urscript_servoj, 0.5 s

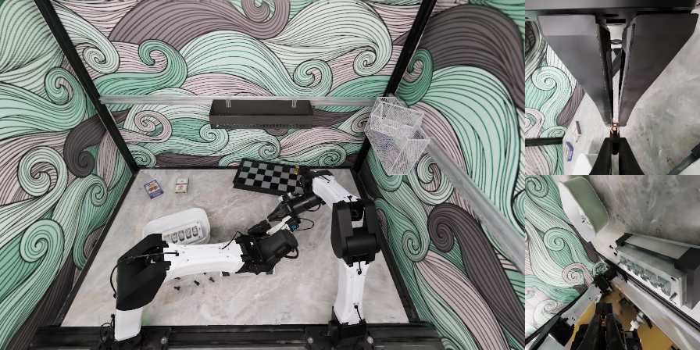R joints 8 117 91 -75 -63 19, 334 -103 165, -21 87 -44, -40 -49 -78, 5. L joints -67 114 82 -20 -56 14, 309 -77 161, 90 0 -43, -38 -48 -79, 7. Camera -123 -65 854, 69 -1 -72, 0 -100 1
servoj([0.1419, 2.0476, 1.5897, -1.3034, -1.1082, 0.3247]) # right
rq_move(240) # right
servoj([-1.1649, 1.9958, 1.4357, -0.3530, -0.9841, 0.2496]) # left
rq_move(235) # left

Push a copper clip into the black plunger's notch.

servoj([0.1397, 2.0609, 1.6040, -1.3206, -1.1148, 0.3074]) # right
rq_move(255) # right
servoj([-1.1649, 1.9960, 1.4395, -0.3499, -0.9773, 0.2493]) # left
rq_move(255) # left
